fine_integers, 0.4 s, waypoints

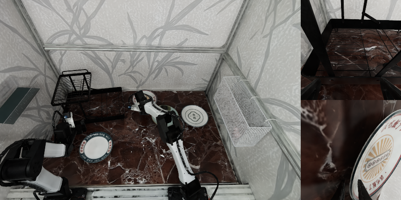R 553 -82 23, 58 -3 -82, 82 -1 58, 21. L 385 348 90, 92 15 -37, 18 -98 4, 95. Camera -136 -85 902, 66 -3 -75, -2 -100 3
55261,-8225,2311,18839,18384,5636,2065,38546,34776,8986,-25340,-2601,-17216,9480

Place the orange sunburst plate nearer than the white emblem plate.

55558,-8232,2125,18697,18567,5747,2047,38554,34785,9005,-25332,-2604,-17224,9480
